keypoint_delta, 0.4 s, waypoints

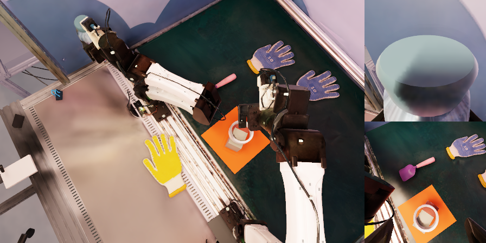R 218 629 236, -6 79 60, 99 -1 11, 98. L -320 681 522, -72 16 68, 69 -1 73, 71. Camera 898, 0 96 29, 100 0 0

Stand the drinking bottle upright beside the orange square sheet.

R503472522467493458422500523 L553509520618505520593504609
